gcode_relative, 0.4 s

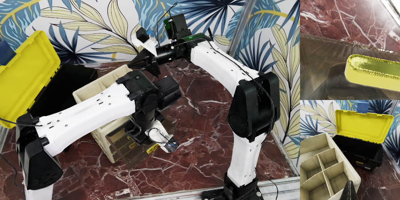R 391 -11 297, 2 95 -32, 100 -2 2, 0. L 192 -32 185, 9 -2 -100, -66 74 -8, 59. Camera -120 -7 774, 60 -8 -80, -13 -99 0

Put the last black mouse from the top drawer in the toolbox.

T2 G91 G1 X-8.5 Y0.2 Z44.1 A-10.8 B-3.0 C-0.3 S19.1
